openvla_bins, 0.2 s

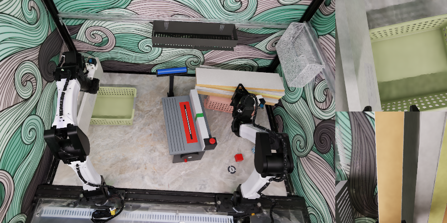R 357 -121 999, 20 -80 57, -6 57 82, 15. L -344 -111 939, 2 6 100, 98 20 -3, 33. Camera 1000, 2 -51 -86

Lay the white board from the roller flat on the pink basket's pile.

129 134 134 125 133 134 0 118 125 132 128 126 122 86
